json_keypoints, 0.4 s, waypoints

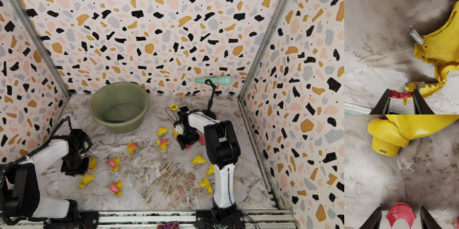R 353 -189 17, -2 0 -100, 54 -84 -1, 53. L 186 328 41, -9 15 -98, 12 -98 -16, 31. Camera -161 -72 876, 65 -4 -76, -2 -100 3
{"right": {"points": [354.6, -188.2, 136.7, 332.8, -157.7, 16.9, 372.3, -219.6, 16.4]}, "left": {"points": [197.1, 309.5, 159.2, 189.0, 302.6, 37.0, 183.0, 352.5, 45.2]}}

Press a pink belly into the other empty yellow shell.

{"right": {"points": [354.5, -188.5, 136.2, 332.3, -157.6, 16.4, 372.2, -220.3, 16.0]}, "left": {"points": [199.4, 220.4, 172.8, 184.8, 252.2, 57.6, 184.7, 271.0, 64.5]}}
